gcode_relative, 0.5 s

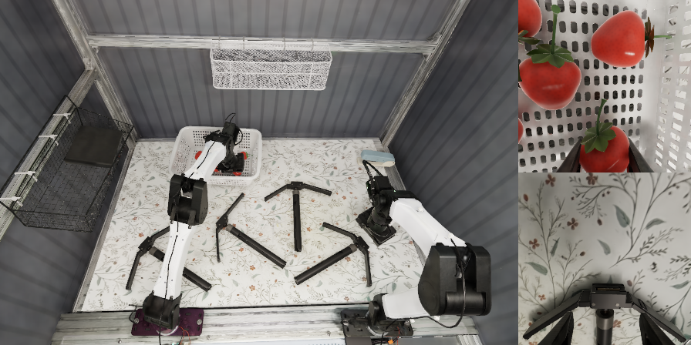R 253 -330 85, 7 -15 -99, -88 -48 1, 58. L 547 136 39, 25 -19 -95, -5 -98 19, 36. Camera -122 60 912, 60 -2 -80, 0 -100 2

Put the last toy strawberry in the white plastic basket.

T1 G91 G1 X0.0 Y0.0 Z0.0 A0.0 B0.0 C0.0 S92.0
T2 G91 G1 X0.0 Y0.2 Z4.1 A-0.1 B-0.4 C-0.2 S58.7
